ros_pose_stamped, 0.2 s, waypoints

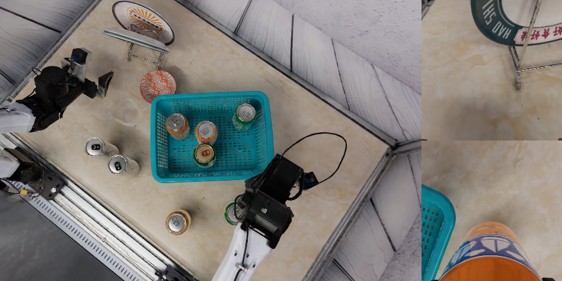R 364 -309 203, 24 -17 -96, -50 -87 3, 66. L 382 336 85, 87 13 -48, 11 -99 -6, 88. Camera 277 -188 960, 15 11 -98, 59 -81 0
right_pose: {position: {x: 0.3640, y: -0.3088, z: 0.2034}, orientation: {x: 0.956, y: -0.252, z: 0.139, w: 0.053}}
right_gripper: {position: 0.0657}
left_pose: {position: {x: 0.3822, y: 0.3358, z: 0.0845}, orientation: {x: -0.861, y: -0.034, z: -0.505, w: 0.054}}
left_gripper: {position: 0.0882}

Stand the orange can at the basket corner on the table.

right_pose: {position: {x: 0.3626, y: -0.3297, z: 0.2093}, orientation: {x: 0.955, y: -0.230, z: 0.185, w: 0.038}}
right_gripper: {position: 0.0502}
left_pose: {position: {x: 0.3822, y: 0.3358, z: 0.0847}, orientation: {x: -0.860, y: -0.033, z: -0.506, w: 0.054}}
